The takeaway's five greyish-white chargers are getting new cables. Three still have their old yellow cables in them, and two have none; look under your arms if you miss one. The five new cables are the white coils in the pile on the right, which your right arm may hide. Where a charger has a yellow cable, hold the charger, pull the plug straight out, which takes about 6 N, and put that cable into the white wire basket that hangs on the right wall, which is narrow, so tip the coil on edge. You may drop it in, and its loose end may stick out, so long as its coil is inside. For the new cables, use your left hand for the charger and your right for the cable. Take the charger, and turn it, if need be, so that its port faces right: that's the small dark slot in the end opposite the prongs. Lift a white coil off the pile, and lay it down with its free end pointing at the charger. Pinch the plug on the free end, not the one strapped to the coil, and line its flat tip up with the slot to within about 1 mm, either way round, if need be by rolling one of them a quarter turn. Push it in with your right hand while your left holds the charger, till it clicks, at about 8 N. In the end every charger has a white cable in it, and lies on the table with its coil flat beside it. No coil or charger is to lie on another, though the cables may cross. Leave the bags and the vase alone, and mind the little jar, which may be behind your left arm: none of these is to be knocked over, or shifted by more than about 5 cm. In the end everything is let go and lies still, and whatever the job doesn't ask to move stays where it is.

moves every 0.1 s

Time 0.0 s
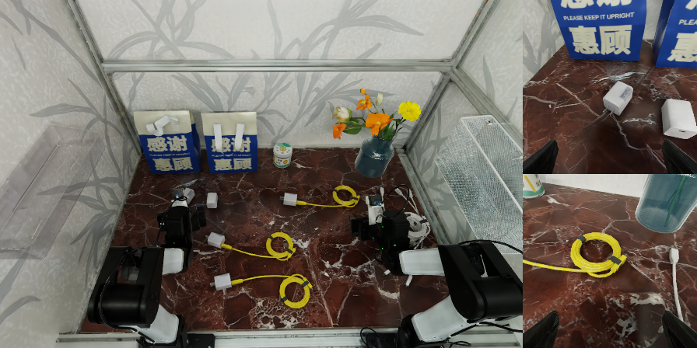C551 R588705372496549587599489511095 L435699374476542588597506524095

R487497505498489501460 L519499504499511500477
R474494509495478502460 L537498509498523499477
R455489516493463503460 L562497515496538499488
R442485521491453503472 L578493520496549498500
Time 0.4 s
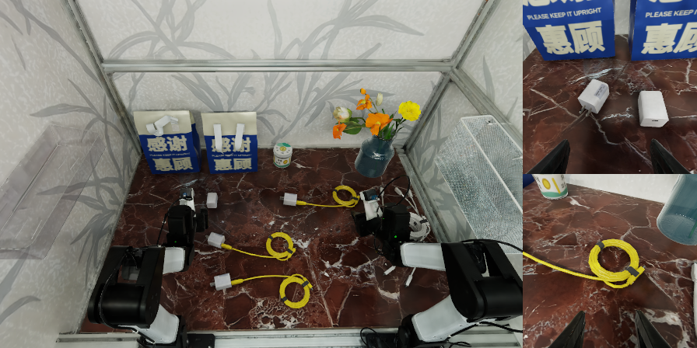C551 R581702376478552583595492530040 L445700376495545589600505503073

R433492518489446502481 L589491523496556498500
R430501510486442500495 L594496519495559499500
R430509502486441498500 L596501513494561500500
R431512498487440496500 L596504509493562501500
